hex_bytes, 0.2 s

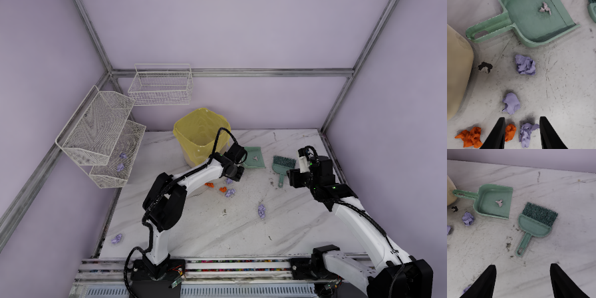R 304 715 455, -14 66 74, 98 0 18, 58. L 52 803 506, 21 88 41, 89 0 -46, 33. Camera 904, 0 78 63, 100 0 0

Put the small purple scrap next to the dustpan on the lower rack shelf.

8008008008008008005FF7B67D57E180F7E97FBA40
